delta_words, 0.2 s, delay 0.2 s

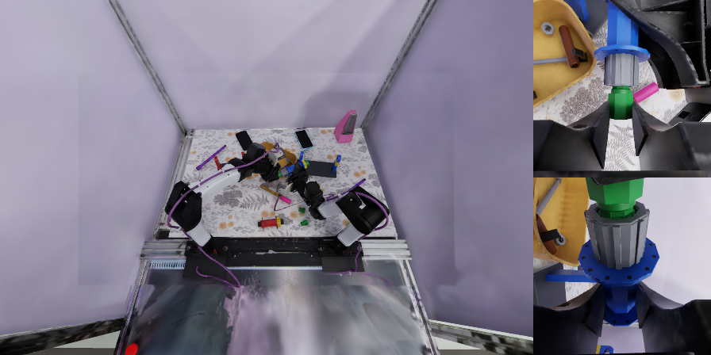R 127 801 526, -47 6 88, -4 -100 5, 34. L 30 797 480, 74 61 27, 44 -14 -89, 27. Camera 958, -2 86 51, 100 2 0

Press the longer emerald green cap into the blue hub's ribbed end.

R left 4 up 2 near 2 ccw 2 close 34 L right 15 up 3 away 5 tipaway 0 close 27
